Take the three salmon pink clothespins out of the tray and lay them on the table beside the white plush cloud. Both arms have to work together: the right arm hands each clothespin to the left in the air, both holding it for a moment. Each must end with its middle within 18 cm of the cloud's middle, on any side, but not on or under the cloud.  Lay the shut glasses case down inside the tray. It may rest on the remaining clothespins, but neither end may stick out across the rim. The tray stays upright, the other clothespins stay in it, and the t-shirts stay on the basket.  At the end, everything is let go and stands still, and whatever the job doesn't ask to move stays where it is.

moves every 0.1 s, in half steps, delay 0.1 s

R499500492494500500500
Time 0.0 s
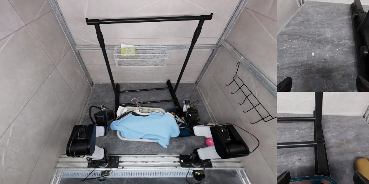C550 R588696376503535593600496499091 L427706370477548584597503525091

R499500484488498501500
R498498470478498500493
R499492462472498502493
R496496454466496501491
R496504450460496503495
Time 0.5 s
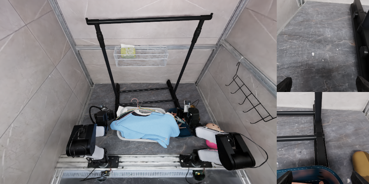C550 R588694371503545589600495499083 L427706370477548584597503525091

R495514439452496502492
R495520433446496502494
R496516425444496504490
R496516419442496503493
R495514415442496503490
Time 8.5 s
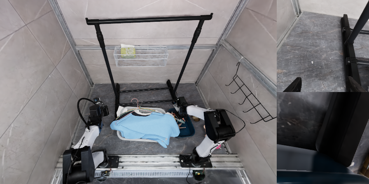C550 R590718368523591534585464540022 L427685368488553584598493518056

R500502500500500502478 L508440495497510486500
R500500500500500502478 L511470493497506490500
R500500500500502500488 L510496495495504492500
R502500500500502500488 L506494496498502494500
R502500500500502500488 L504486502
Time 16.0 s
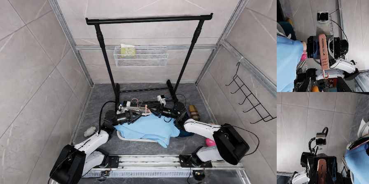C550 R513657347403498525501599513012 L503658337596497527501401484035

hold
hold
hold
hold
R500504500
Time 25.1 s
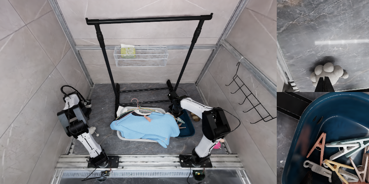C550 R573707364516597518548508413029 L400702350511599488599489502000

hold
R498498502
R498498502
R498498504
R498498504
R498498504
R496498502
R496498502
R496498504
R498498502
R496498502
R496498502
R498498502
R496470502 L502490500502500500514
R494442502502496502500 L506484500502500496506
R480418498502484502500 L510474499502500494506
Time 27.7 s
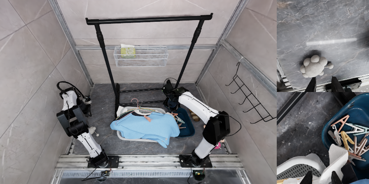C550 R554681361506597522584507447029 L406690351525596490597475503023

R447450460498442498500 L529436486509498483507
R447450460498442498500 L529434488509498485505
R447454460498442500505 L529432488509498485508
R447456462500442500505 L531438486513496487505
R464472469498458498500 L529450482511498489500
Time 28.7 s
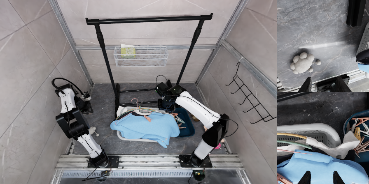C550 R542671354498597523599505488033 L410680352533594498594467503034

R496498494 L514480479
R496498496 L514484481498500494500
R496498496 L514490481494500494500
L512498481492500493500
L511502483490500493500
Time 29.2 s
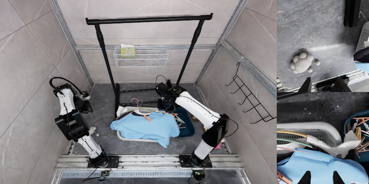C550 R541671353497598522599505490033 L411677351533594502594467501034

L511502483490500493500
L511502483490500495500
L511502483490500495500
L511502483490500495500
L509502483490500495500
L509500483490500495500
L509500485490500495500
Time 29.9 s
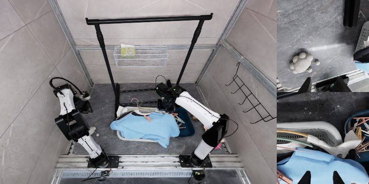C550 R541671353497597522599506490033 L411677351533594502594467502034

L509500485490500495500
L509498485490500495500
L509498485490500495500
L509498485490500495500
L509498485490500495500
L509498485490500495500
L509498485490500495500
L509498485490500495500
R492500495500492500500 L507498483490500495500
R485498491500484500500 L507498483492500495500
R471494482502470498500 L509498483492500495500
R464490475502460498500 L509498485492500495500
R458488473502452498500 L509498485492500495500
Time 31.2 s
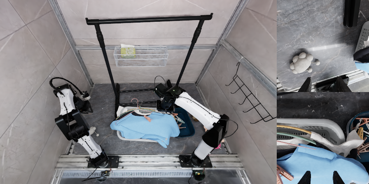C550 R537670350495597522600505501033 L411677351533594502594467502034

R458486475504450500500 L509498485492500495500
R458482477504448500500 L509498485492500495500
R456478476504448502500 L509498485492500495500
R454476478506448502500 L509498485492500495500
R454478476504448502500 L509498485492500495500
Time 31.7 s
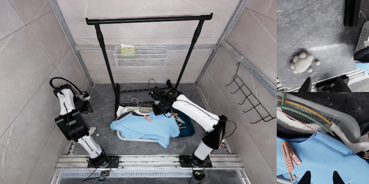C550 R530669344489597521595504532033 L411677351533594502594467502034

R454482476504448500500 L511498485492500495500
R456484476504450500500 L511498485492500495500
R465492485502462500500 L509498485492500495500
R471506492500470498505 L509496485492500495500
R474516496498476498505 L509496485492500495500
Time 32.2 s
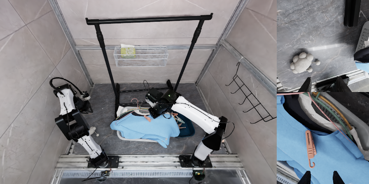C550 R523665339483597520583503556035 L411677351533594502594467502034

R472520498498480498500 L511496485492500495500
R472524498498482498500 L511496485492500495500
R472528500498484500500 L511496485492500495500
R472530502498486500500 L509496485492500495500
R472532502498486500500 L509496485492500495500
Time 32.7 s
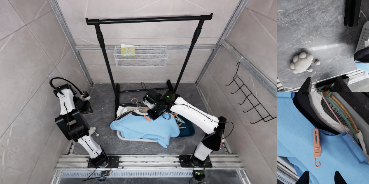C550 R521667337482597519577502564038 L411677351533594501594467502034

R474528504498488500500 L509496485492500495500
R478526504498490500500 L509496485492500493500
R481524507498494498500 L509496485492500493500
R483524507 L511496485492500495500
R483522507 L511494485492500495500
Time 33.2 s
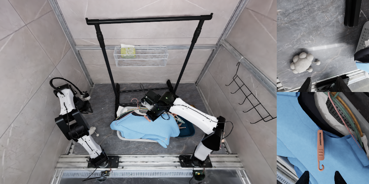C550 R520668337481597518574502567038 L411678351533594501594467502034

R485520507 L511494485492500495500
R487516507 L509494485492500495500
R492508503 L509494485492500495500
R496502502 L509494485492500495500
L509494485492500495500
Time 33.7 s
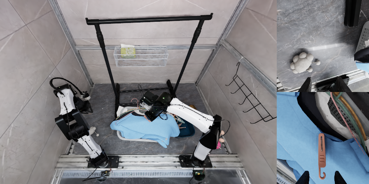C550 R518671338482597517573501568038 L411678351533594501594467502034

L511494485492500495500
L511494485492500495500
L509496485492500495500
L509494483494500496500
L509494485494500496500
L509496485492500495500
L511496485492500495500
L509496485494500496500
L509496485492500495500
L509496485492500495500
L511496485492500495500
L509496485492500495500
L509496485492500493500
L509496485494500496500
L511496485492500495500
L511496485492500495500
R496528506500498502490 L511496485492500495500
R489554513500498502490 L509496485492500495500
R487564517500498502494 L509496485492500495500
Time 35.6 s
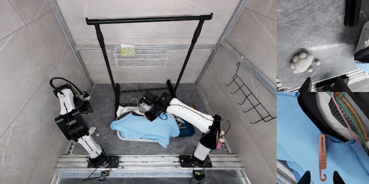C550 R518675337483597515573501569029 L411678351533594501594467502034

R478550520504498506500 L509496483492500493500
R474536522505498508500 L511496483492500493500
R478532520504500506500 L511496483492500493500
R485520517 L511496483492500493500
R489510513 L511496483492500493500
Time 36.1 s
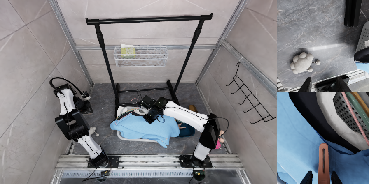C550 R516683339482597516572502570029 L410678351533594501594467502034

R493504510 L511496483492500493500
R495502508 L511496483492500493500
R497502508 L511496483492500493500
R497504508 L511496485492500493500
R500504506500500502472 L511496485492500495500
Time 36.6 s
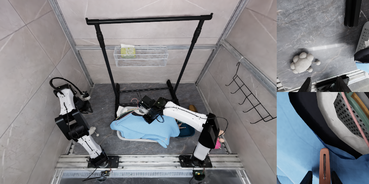C550 R515683340481597516572502569029 L410678351533594501594467502034

R500502504500500500472 L511496485492500495500
R500502502500500500489 L511496485492500495500
R500502500500500500489 L511496483492500493500
R500500500500500500489 L511496483492500495500
R500476500 L511496483492500495500
R500452500 L511496485492500495500
R500428500497504510490 L511496483492500495500
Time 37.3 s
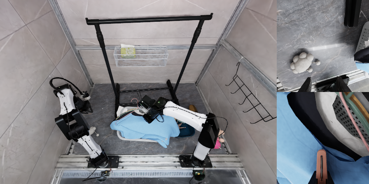C550 R515683340481597516572503569012 L410677351533594501594467502034

R500414502494508522490 L511496483492500495500
R506426498490510531490 L511496483492500495500
R506432494487512539490 L511496483492500495500
R501428492486514545490 L511496483492500495500
R495430492488514549490 L511496485492500495500
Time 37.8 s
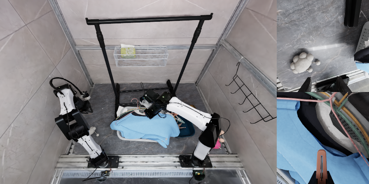C550 R515673343467594512575518564012 L410677351533594501594467502034

R489446491491510537490 L511496483492500495500
R489460491496504526490 L511496483492500495500
R487468491499502518490 L511496483492500495500
R490472493501502512490 L511496483492500495500
R495474492501502510490 L511496483492500495500
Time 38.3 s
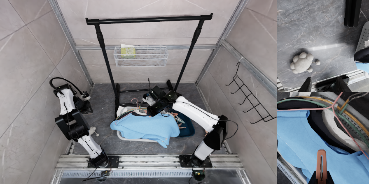C550 R515670343456590509574530560012 L410677351533594501594467502034

R496472494503502510490 L511496483492500493500
R498474496503500508490 L511496483492500495500
R498482498504500506490 L511496483492500495500
R498492498 L511498483492500493500
L511496483492500495500
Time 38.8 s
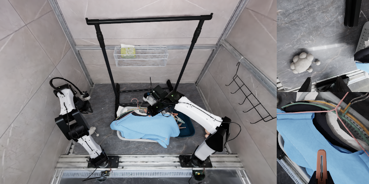C550 R514666342452587511573533560012 L411678351533594501594467502034

L511496485492500495500
L511496485492500495500
L509496485492500495500
L509496485492500495500
L509496485492500495500
L509496485492500495500
L509496485492500495500
L509496485492500495500
L509496485492500495500
L509496485492500495500
L509496485492500495500
L509496485492500495500
L509496485492500495500
L509496485492500495500
L509496485492500495500
R498500504500506504490 L525496494500494496500
R494502506499510510490 L538498505508488497500
R489500509498516520490 L561498521520478496500
R485492513498520530490 L573498548536472497500
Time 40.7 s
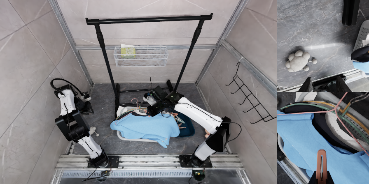C550 R514668342451587511575534557012 L416677348537593500593464507034

R481484515499522536490 L568498576552468498500
R477478518499524540490 L556498607564464499500
R479476518500518532490 L523498614562470503500
R476476520499518534490 L525492618564474499500
R476476520499518534490 L533486619567474493500
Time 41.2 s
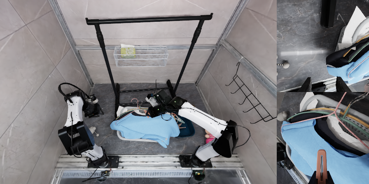C550 R512668343439578517574548547012 L433677348541589516588456518034

R483480515498516530490 L530484609563480495500
R483476515498514532490 L540470609565482489500
R483472517499514536490 L545462612567482485500
R487474515500512532490 L538466603563486487500
R485472513500512532490 L547456596564488481500
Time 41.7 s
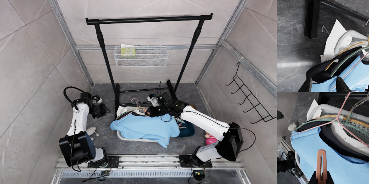C550 R511669343430568520570560538012 L446678351548581533580444522034

R483468515499512536490 L555444597566490477500
R487470511500512532490 L547446590562492479500
R489470511497512534490 L558436585562496475500
R487466513499512538490 L562430581563496469500
R489468511499508534490 L554434574558498472500
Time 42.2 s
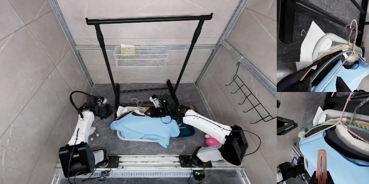C550 R510668344422557524562572530012 L458677353558568545568429519034

R491466511499508536490 L561426567559502468500
R489460509499508538490 L567416563559504464500
R491462507499506534490 L560420557556506470500
R494460506499506536490 L565414547557510466500
R496458506499506540490 L569408541557510462500
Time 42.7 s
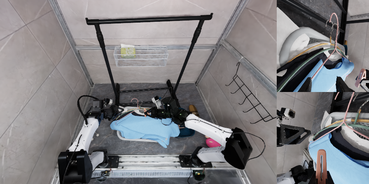C550 R510667344415545526551583524012 L470675353570553548553417514034

R498464504499504534490 L559414537555510466500
R498460502499502536490 L566408525553514462500
R498454500499502540490 L569400519553516458500
R500458500501502534490 L559404519553514466500
R502458496501500538490 L562400507551520462500
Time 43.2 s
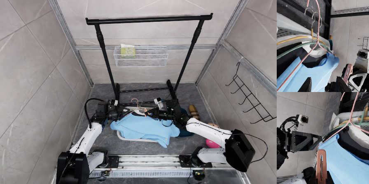C550 R511667342409531527536592517012 L483673350583536543536407510034

R502452494501498540490 L564396499551522458500
R504456496501498534490 L554404500551518464500
R505454492501498534490 L555408490549522464500
R505450492503496534490 L547408490547520466500
R507458489503496532490 L547412486545522465500
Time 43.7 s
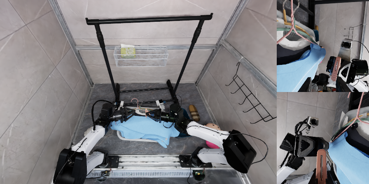C550 R512665340405516526520597513012 L493668346592520534520402505034

R506462494504496526490 L535418491544516471500
R498462498504498522490 L530420498546512474500
R494466502504498520490 L530424500548508476500
R490476503503500516490 L532430500546508477500
R490486505501500512490 L526434500546504477500
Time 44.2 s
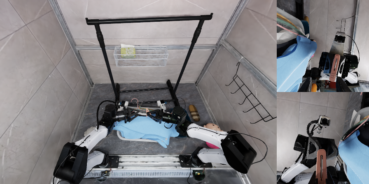C550 R512660339403505525508599513012 L500666343596512526511401505034

R490492505501500510490 L522432504546502477500
R490492503501500510490 L518432505546500477500
R490492501501500510490 L517432507546500477500
R490494501501500510490 L517432507546498477500
R492492503501502508490 L512434505546498479500
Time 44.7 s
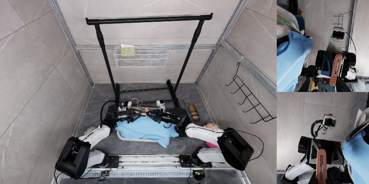C550 R511660339403500524503599512012 L504665343597507522507400504034

R494494504502502506490 L506436506544496481500
R496494506 L500436506543494483500
R498496506 L500440506543494483500
R497498508 L500440506543494483500
R498500506 L500440506543496483500
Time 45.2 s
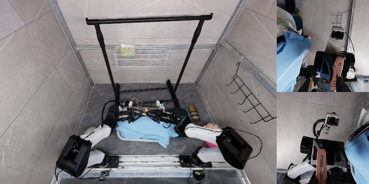C550 R511659339403498524501599512012 L505664342597506522505400503034

R498502504 L500440506541496485500
L500440504539498485500
L500442502537498485500
L500444500535498487500
L500450498531500488500
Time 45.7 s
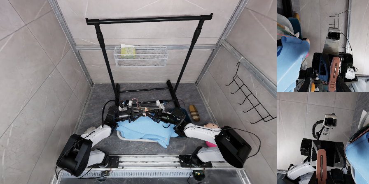C550 R510659339403497525500599512012 L505663343597502524503400497034

L498454498529500490500
L498460498525500490500
L498466498521500492500
L498472498517500493500
L498482498510500497500
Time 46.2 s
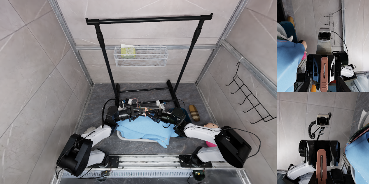C550 R510659339403497525501599512012 L505658343597496524499401488034

L498490498506500498500
L500496500
hold
hold
hold
